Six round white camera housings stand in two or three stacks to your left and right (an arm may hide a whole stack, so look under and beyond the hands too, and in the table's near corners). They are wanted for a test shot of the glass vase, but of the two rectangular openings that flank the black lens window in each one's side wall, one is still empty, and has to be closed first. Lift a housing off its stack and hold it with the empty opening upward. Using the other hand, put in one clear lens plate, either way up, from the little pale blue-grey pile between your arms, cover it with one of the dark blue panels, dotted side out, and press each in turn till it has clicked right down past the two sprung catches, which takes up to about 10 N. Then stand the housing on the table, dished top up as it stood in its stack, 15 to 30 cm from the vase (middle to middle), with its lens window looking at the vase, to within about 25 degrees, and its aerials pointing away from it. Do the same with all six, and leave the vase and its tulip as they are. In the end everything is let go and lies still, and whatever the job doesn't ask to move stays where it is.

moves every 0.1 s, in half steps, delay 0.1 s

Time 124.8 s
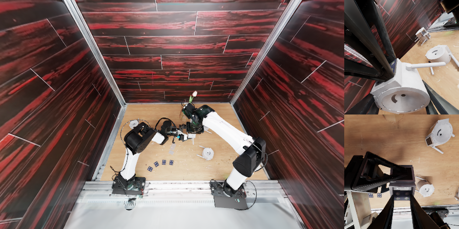C551 R535658334501599516600500493032 L537668339600501495496572431072

R500486506506500502490
R500486504506500502504
R500486504506500502500
R500486504506500502490
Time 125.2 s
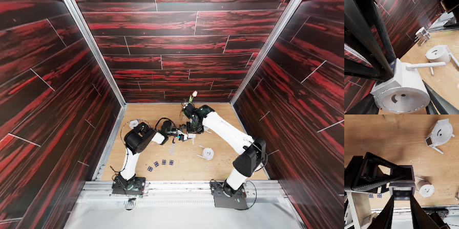C551 R535658334501599516600500493032 L537668339600502495495572431072

R500486504
R500486504506500502504
R500486504
R500486504506500502490
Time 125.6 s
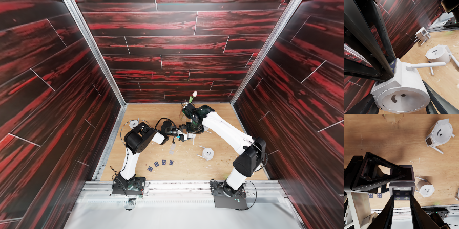C551 R535658334501599516600500493032 L537668339600502495495572431072

R500486504
R498488504504500502504
R499490502
R498494499502498501490
